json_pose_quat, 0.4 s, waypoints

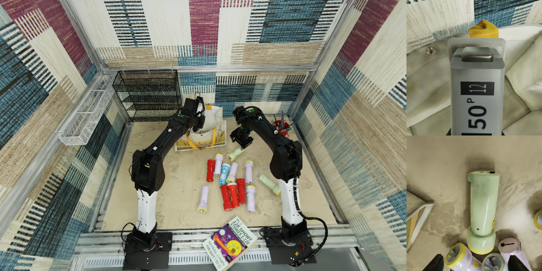R 435 -142 108, 8 8 -99, -77 -62 -12, 60. L 536 71 215, 70 -28 -66, -40 -92 -2, 32. Camera -117 58 880, 63 -1 -78, -3 -100 -2
{"right": {"position": [0.435, -0.142, 0.108], "rotation": [0.055, -0.900, 0.431, -0.019], "gripper": 0.060}, "left": {"position": [0.536, 0.071, 0.215], "rotation": [0.074, 0.891, -0.188, 0.407], "gripper": 0.032}}

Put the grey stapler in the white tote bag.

{"right": {"position": [0.434, -0.142, 0.107], "rotation": [0.054, -0.900, 0.431, -0.018]}, "left": {"position": [0.553, 0.054, 0.162], "rotation": [0.062, 0.896, -0.239, 0.370], "gripper": 0.000}}
